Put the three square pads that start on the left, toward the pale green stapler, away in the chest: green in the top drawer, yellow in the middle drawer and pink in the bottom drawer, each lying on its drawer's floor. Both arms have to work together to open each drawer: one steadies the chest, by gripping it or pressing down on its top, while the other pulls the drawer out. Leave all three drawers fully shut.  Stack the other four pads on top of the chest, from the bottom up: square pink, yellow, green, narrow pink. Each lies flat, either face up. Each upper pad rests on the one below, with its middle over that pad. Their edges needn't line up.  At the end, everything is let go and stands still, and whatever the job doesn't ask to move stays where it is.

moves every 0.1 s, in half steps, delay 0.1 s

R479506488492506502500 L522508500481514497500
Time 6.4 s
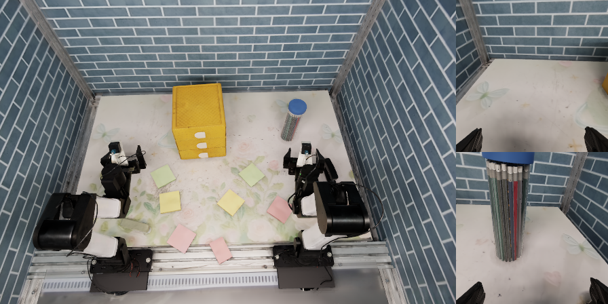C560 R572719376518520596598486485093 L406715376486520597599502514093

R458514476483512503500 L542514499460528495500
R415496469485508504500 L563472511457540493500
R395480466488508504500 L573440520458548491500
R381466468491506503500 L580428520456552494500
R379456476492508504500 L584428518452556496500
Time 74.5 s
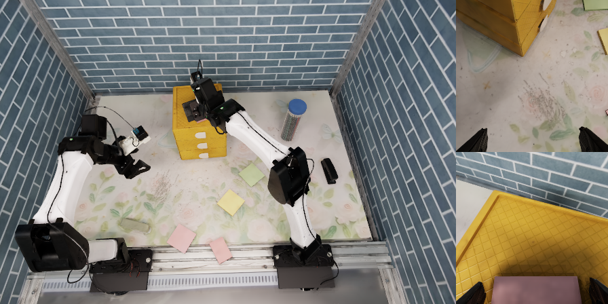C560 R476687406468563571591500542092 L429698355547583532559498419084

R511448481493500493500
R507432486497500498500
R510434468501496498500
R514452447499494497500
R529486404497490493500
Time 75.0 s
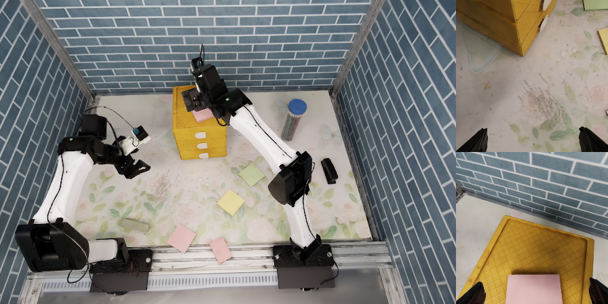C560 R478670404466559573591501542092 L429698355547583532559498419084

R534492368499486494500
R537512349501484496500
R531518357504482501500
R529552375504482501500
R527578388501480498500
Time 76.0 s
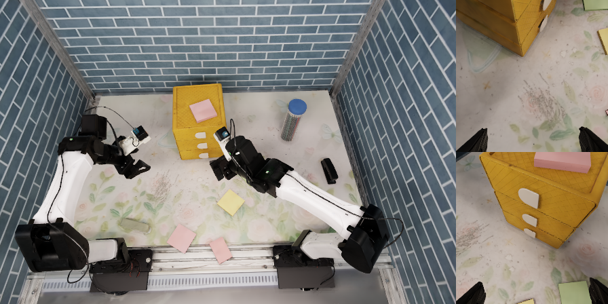C560 R498693353454564562580499560092 L429698355547583532559498419084

R513618427502472504500
R512620429502472504500
R517622429501472503500
R520618434498476499500
R525614437494480494500
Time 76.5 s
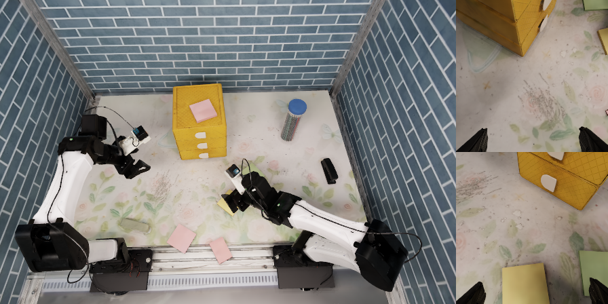C560 R506721337447566553570500571092 L429698355547583532559498419084

R510568461498486496500
R499530480500490500500
R488500497503494502500
R489502498
R496510495
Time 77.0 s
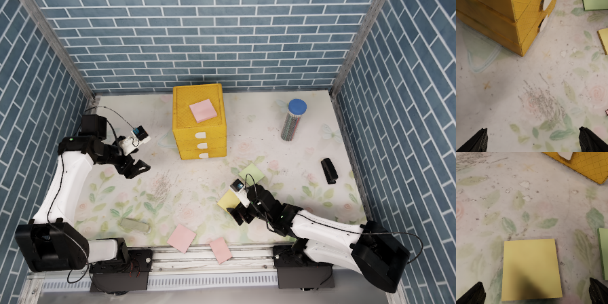C560 R508731332444567549566500575092 L429698355547583532559498419084

R497512493498496496500
R502514494496498495500
R502514494496498495500
R502510494
R502508497
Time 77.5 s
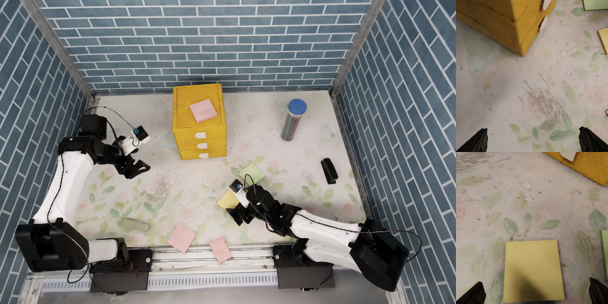C560 R508732331444567549565500576092 L429698355547583532559498419084

R502504497
R503504499
R503504499
R503504499
R503502499
hold
R494520508
R487534515500498500500
R483536518
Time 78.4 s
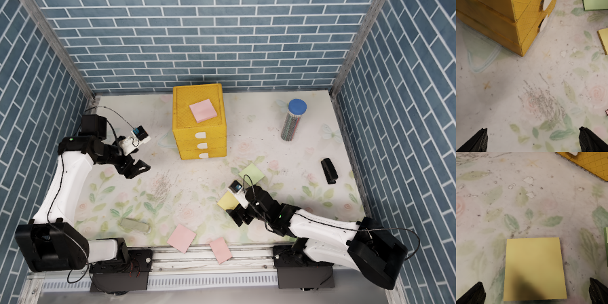C560 R507734331445570547565500576092 L429698355547583532559498419084

R482524519506496506500
R477504523509498511500
R478502522509498511500
R483498518508500510500
R487496515508500510500
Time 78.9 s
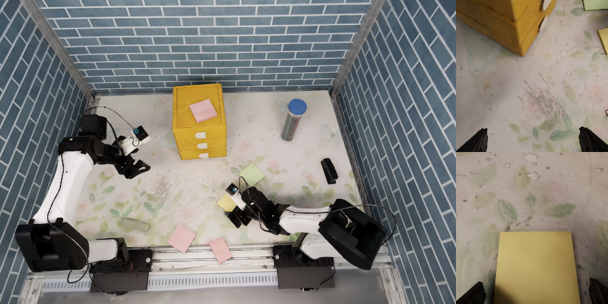C560 R506743332446572544563500578092 L429698355547583532559498419084

R490498515506500509500
R492504512504500508500
R493506510506502506500
R493502510506502506500
R494500508504502505500
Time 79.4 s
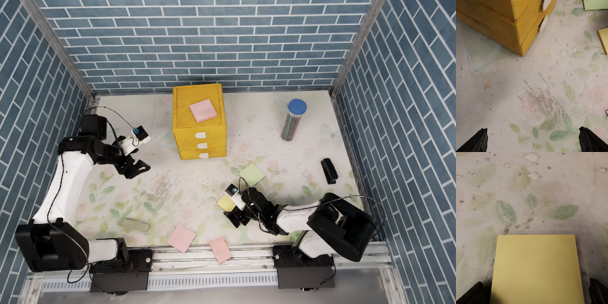C560 R505745333444570545562500578092 L429698355547583532559498419084

R500500507
R501500506
R502500504
R502500504
R502500504
R502500504
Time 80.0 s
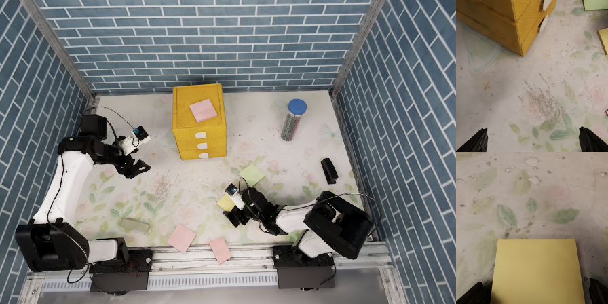C560 R504745333443569545562500578092 L429698355547583532559498419084

hold
hold
hold
hold
R500500500500500500460
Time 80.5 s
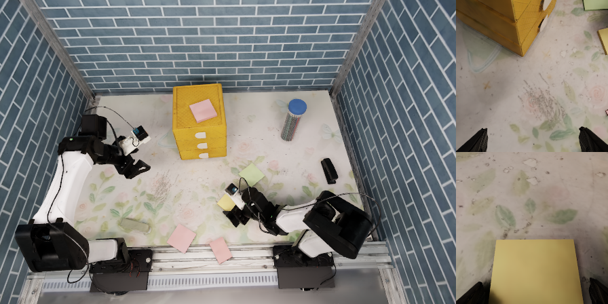C560 R505745333443568546563500578092 L429698355547583532559498419084

R500500500500500500460
R500500500500500500460
R500500500500500500460
R500500500500500500460
R500500500500500500460
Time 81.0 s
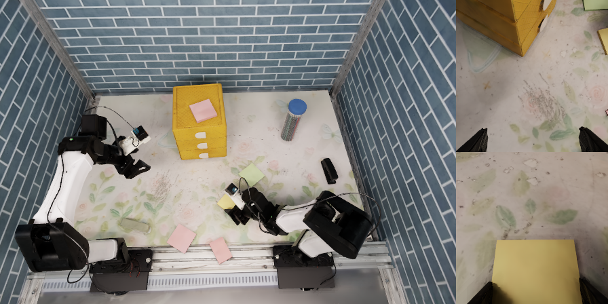C560 R504745333443568546563500578074 L429698355547583532559498419084

R510492492496500492490
R520482485490500486490
R519460486490502486490
R512440493492502490490
R502410508499506494490
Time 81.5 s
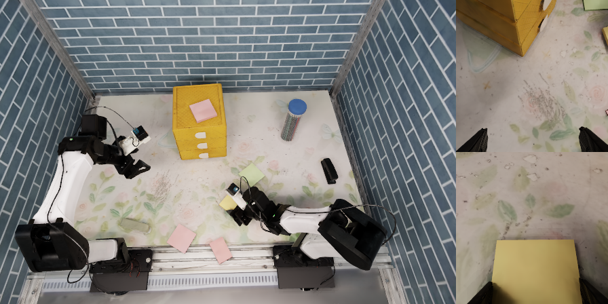C560 R506741332445571544563500578074 L429698355547583532559498419084

R496388517501510496490
R487364530506512499490
R481352538507514500490
R481354545507516500490
R479354549507518500490
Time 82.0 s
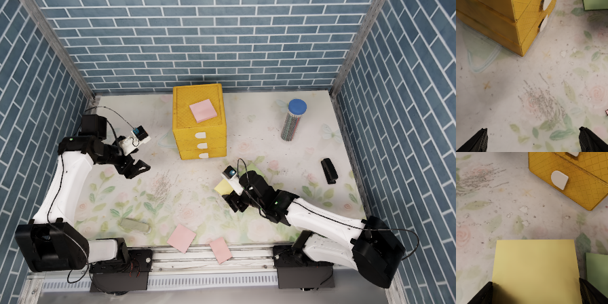C560 R502716339446568550567498574074 L429698355547583532559498419084

R476360556507518500490
R475368563506518499490
R474376574503520499490
R473378583503520499490
R472392599500522500490
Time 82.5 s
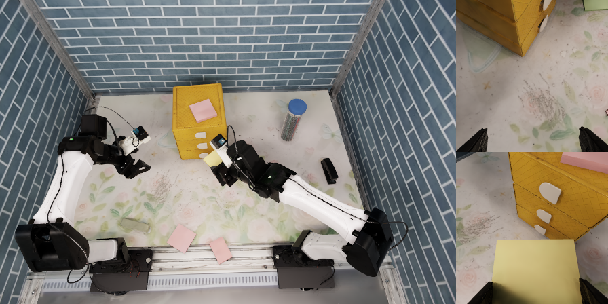C560 R494689352450564559573495568074 L429698355547583532559498419084

R470406605496522499490
R472434616492524497490
R472454621488526497490
R473474626486526495490
R472486631485526497490
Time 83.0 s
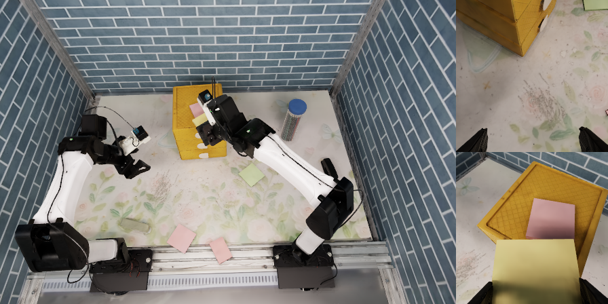C560 R485674378459565564582496557074 L429698355547583532559498419084

R475500616490524500490
R478510596493520503490
R489510548494514501490
R498494518499508502490
R504484498
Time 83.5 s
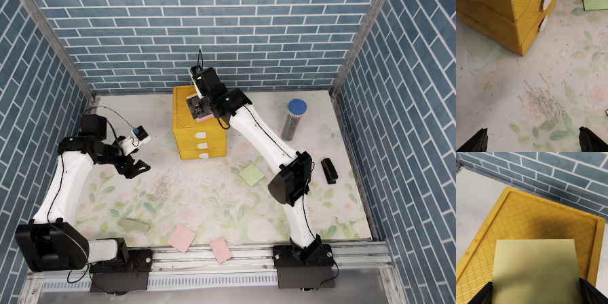C560 R479677400467569564589499547074 L429698355547583532559498419084

R505474496
R504472498504504505490
R502472497505504503490
R501472498505502503490
R501476498
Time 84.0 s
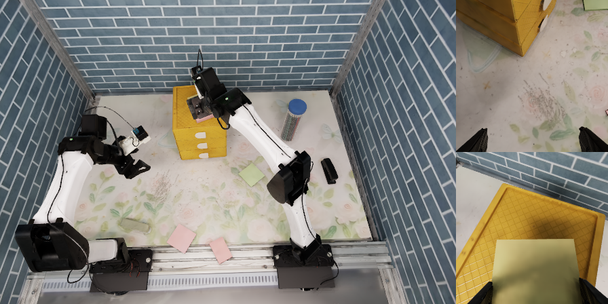C560 R480677400468570564589499545074 L429698355547583532559498419084

R501482498
R499490497
R499490497
R501490498
R501490498
R501490498
R501490498
R501492498
R501494498
